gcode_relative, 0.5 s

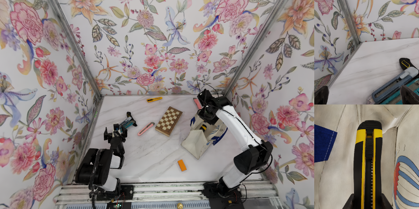R 349 -245 215, 29 -25 -92, -71 -70 -4, 33. L 351 348 121, 93 35 -10, 32 -92 -24, 96. Camera -89 79 899, 63 -2 -77, -2 -100 1

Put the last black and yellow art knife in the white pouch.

T1 G91 G1 X-5.0 Y-2.8 Z-61.3 A4.5 B6.6 C-0.5 S14.7
